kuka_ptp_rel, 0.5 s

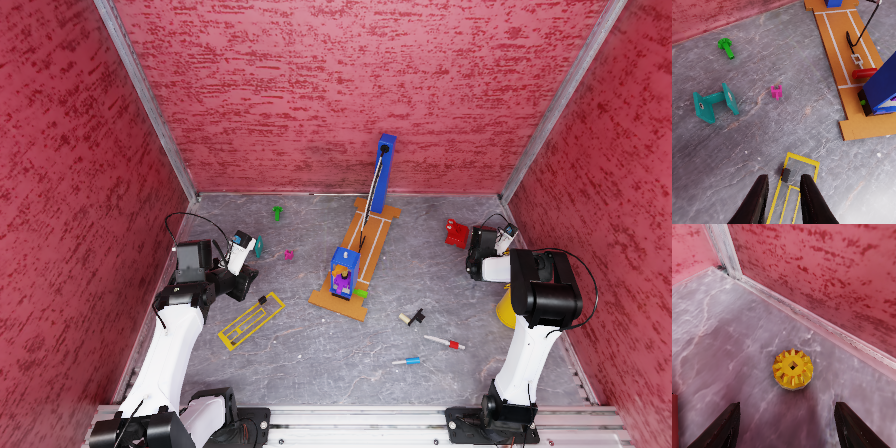R joints -6 118 58 20 35 28, 470 -454 40, 56 -65 -51, -76 -65 -2, 65. L joints 7 62 46 -32 26 25, 307 269 182, 66 -36 -66, -48 -88 0, 22. Camera -127 61 893, 64 -1 -77, 0 -100 1

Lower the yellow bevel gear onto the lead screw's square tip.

R: PTP_REL {A1 -0.42, A2 0.67, A3 0.54, A4 0.12, A5 -0.24, A6 -0.15}
R: GRIP(65.8)
L: GRIP(21.7)
